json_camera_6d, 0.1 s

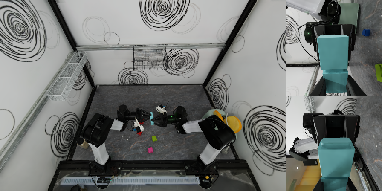R 66 170 781, -99 10 -6, 2 65 76, 31. L 43 141 807, 100 0 -1, 1 65 76, 31. Camera 885, -1 -64 -77
{"right": {"position": [0.066, 0.170, 0.781], "rotation": [-0.115, -0.752, 0.649, 0.020, 0.651, 0.759], "gripper": 0.031}, "left": {"position": [0.043, 0.141, 0.807], "rotation": [-0.005, 0.763, -0.646, 0.009, 0.646, 0.763], "gripper": 0.031}}

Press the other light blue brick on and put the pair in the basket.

{"right": {"position": [0.066, 0.167, 0.784], "rotation": [-0.039, -0.757, 0.652, 0.022, 0.652, 0.758], "gripper": 0.000}, "left": {"position": [0.043, 0.140, 0.808], "rotation": [-0.004, 0.765, -0.643, 0.010, 0.643, 0.765], "gripper": 0.000}}
